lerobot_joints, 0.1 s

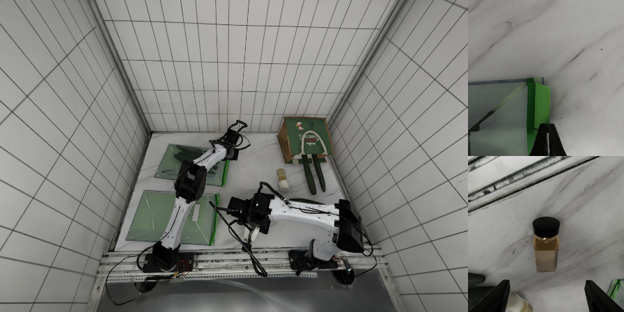R joints 70 93 73 -70 10 -90, 124 -45 108, 16 -5 -98, 34 94 1, 75. L joints -28 141 120 -40 -7 -14, 534 44 38, 49 -12 -87, -22 -98 2, 1. Camera -137 67 909, 61 -4 -79, -2 -100 3
{"right_j1.pos": 69.7, "right_j2.pos": 93.1, "right_j3.pos": 72.9, "right_j4.pos": -69.6, "right_j5.pos": 9.6, "right_j6.pos": -89.7, "right_grip.pos": 81, "left_j1.pos": -28.3, "left_j2.pos": 140.8, "left_j3.pos": 120.2, "left_j4.pos": -39.8, "left_j5.pos": -7.3, "left_j6.pos": -14.2, "left_grip.pos": 2}

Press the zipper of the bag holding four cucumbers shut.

{"right_j1.pos": 69.7, "right_j2.pos": 93.1, "right_j3.pos": 72.9, "right_j4.pos": -69.6, "right_j5.pos": 9.6, "right_j6.pos": -89.7, "right_grip.pos": 82, "left_j1.pos": -27.4, "left_j2.pos": 140.1, "left_j3.pos": 120.3, "left_j4.pos": -36.8, "left_j5.pos": -9.5, "left_j6.pos": -14.2, "left_grip.pos": 0}
